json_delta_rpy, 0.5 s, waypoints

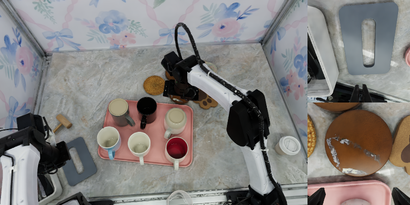R 418 -81 64, 13 -5 -99, -24 -97 2, 93. L 161 368 109, -1 0 -100, 40 -92 0, 3. Camera -1 58 834, 46 -3 -89, -7 -100 0

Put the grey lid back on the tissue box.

{"right": {"position": {"x": -0.2, "y": -0.2, "z": -0.1}, "grip": 1.00}, "left": {"position": {"x": 11.0, "y": -19.6, "z": -30.8}, "rotation": {"roll": 0.0, "pitch": 0.3, "yaw": 3.4}}}
